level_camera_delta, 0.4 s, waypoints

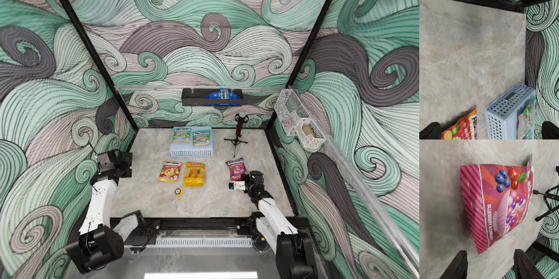R 222 830 375, -14 69 71, -14 -72 68, 42. L -444 696 410, -13 68 72, 8 -72 69, 87. Camera 894, 1 77 64, 100 -1 0

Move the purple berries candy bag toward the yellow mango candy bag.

R499537512500501500499 L500500500500500500501
